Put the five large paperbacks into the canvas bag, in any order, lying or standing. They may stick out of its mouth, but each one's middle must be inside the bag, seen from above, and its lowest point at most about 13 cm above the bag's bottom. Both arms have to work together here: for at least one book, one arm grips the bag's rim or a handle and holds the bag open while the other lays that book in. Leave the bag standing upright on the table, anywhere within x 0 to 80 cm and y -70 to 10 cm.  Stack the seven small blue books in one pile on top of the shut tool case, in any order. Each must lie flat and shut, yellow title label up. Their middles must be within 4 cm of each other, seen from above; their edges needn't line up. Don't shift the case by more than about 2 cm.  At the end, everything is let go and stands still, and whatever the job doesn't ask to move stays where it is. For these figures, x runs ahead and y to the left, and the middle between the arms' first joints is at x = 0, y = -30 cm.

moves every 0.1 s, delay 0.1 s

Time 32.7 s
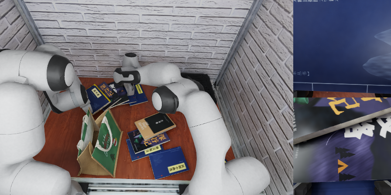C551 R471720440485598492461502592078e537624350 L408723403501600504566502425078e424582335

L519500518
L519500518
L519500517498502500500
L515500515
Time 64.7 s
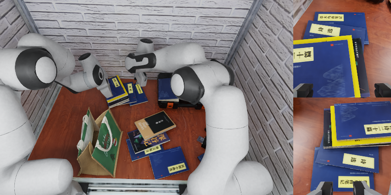C551 R486694437481598493462499592025e549598344 L446700422529596508536497407078e416577331

R440537524500495495500 L457530511501492503500
R466544520499498497500 L481535508501496502500
R484545517 L496539508
R495536513 L503535508
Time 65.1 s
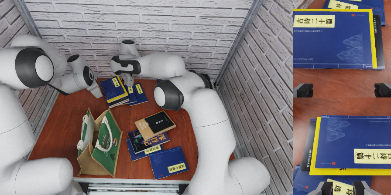C551 R469700440485599492455500589025e538613347 L431704423525596509544497410078e412578332

R499526510 L504529508
R498518507 L504523508
R497513505 L504519508503501500500
R497510503 L504514508503501500500
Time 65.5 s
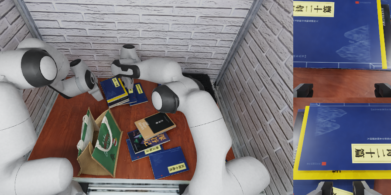C551 R469708443485598491456501590025e536622349 L431712423525596509545497411078e412583336

R497509502 L504512507e502510509
R496508502 L505509507e503508508
R496508502 L505509506
R496508502 L504509506
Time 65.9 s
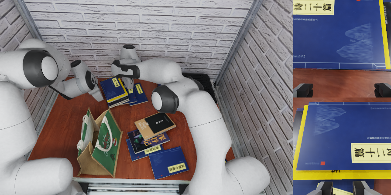C551 R469709443485598491456501590025e536622349 L431713423525596509545497411078e412584337

R497508502 L503509506
R497507503 L502508505
R498504503 L502507504
R498501503 L501504502
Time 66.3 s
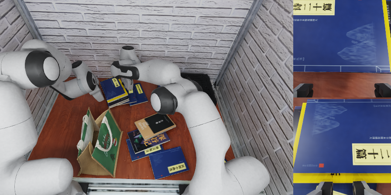C551 R468711443486599491455502589025e535625349 L431715424525596511544499410078e412585338

R499498502
R500497501
R501497500 L501497500
L501497499
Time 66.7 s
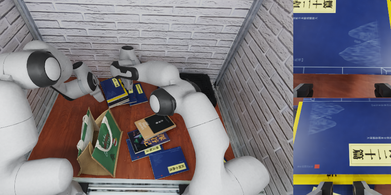C551 R468711444486599491456501590025e535626350 L432716425525596511544499410078e412586339

L501497499
L501498498
L500498498
L500498498
L500498498
L500498498
L500498498
L500498498
L500498498
L500498498
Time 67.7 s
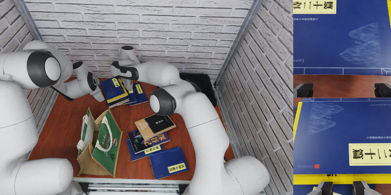C551 R468711444486599491456502590025e535626350 L432716425525596511544499410078e412586339

L500498498
R501498500 L500498498
R501498500 L500498498
L499499498
L499499498
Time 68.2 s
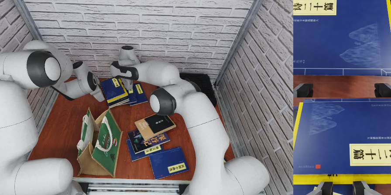C551 R468711444486599491456502590025e535626349 L432715425525596512544499410078e412586339

L499500498
hold
hold
hold
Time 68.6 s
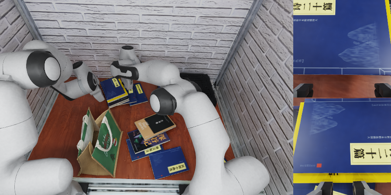C551 R468711443486599491456502590025e535626349 L432715425525596511544499410078e412585339

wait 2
R498502500 L501500501
R498503500 L502501501
R498504499 L503502502
R497505499 L504503502
R497505499 L505504503
R497505499 L505505503
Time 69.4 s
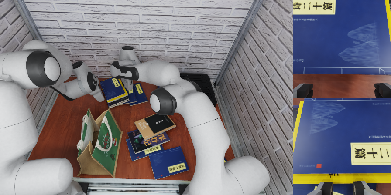C551 R468712443486599491456502590025e535626349 L432715425525596511544499410078e412585339

R497505500 L504506503
R497506500 L504507503
R497506501 L503507503
R497506501 L503508503
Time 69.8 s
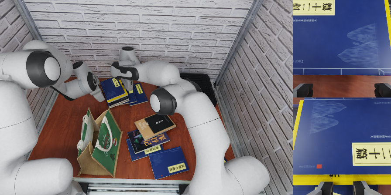C551 R468712443486599491456502590025e535626349 L432715425525596511544499410078e412585339

R497506501 L504509503
R497507501 L504510503
R497507501 L504510503
R497506502 L504510504
R497506502 L503510504
R497506502 L503509504
R497506502 L503509505
R497506502 L503507505
R497506502 L502505507
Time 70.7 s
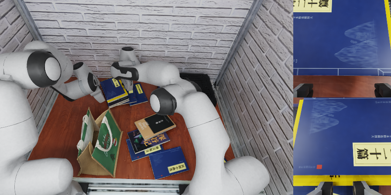C551 R468713443486599491456502590025e535626349 L433717424525596510544498410078e412586339

R497506502 L501502507
R497506502 L499501505
R497506502 L499500503
R497506502 L498499501
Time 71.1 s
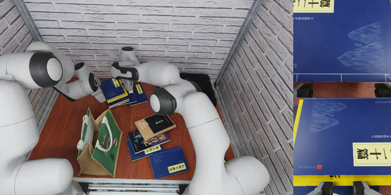C551 R468713443486599491456502590025e535626349 L433718426525596511544499410078e413588341

R497506502 L498499499
R497506502 L498499499
R497506502 L498499499
R497506502 L499499498
R497506502
R497506502
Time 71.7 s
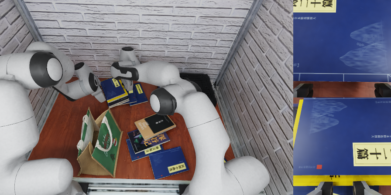C551 R468713443486599491456502590025e535626349 L433718426525596511545499411078e413588341

R497506502
R497506502
R497506502
R497506502
R497506502
R497506502
R497506502
R497506502
R497506502 L499497499
R497506502 L499495499
R497506502 L499493499
R497506502 L500491499
R497506502 L500492498
R497506502 L500493498
R497506502 L500495497
R497506502 L499496496
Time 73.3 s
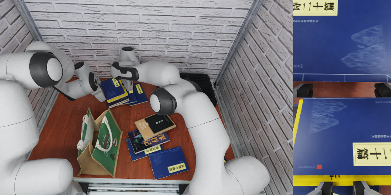C551 R468713443486599491456502590025e535626349 L433717427525596512545500411078e413587340

R497506502 L499496496
R497506502 L499496496
R497506502 L499496497
R497506502 L500496498
R497506502 L500498498
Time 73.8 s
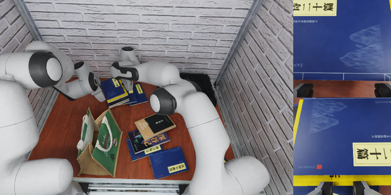C551 R468713443486599491456502590025e535626349 L433716426525596512545500411078e413587340

R497506502
R497506502
R497506502
R497506502
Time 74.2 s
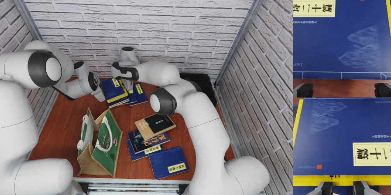C551 R468713443486599491456502590025e535626349 L433716425525596511545499410078e413586339

R497504502 L500500501
R497503502
R497502502
R497501502
R497501502 L502499502
R497501502 L503500503
R497501502 L505500504
R497501502 L507500505
R497501501 L508500506
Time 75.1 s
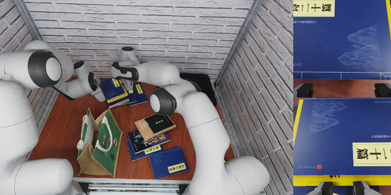C551 R468713443486599491456502590025e535626349 L433716425525596511544499410078e413586339

R497501501 L508500507
R498501500 L508500507
R498501500 L507500508
R494501497 L509500508
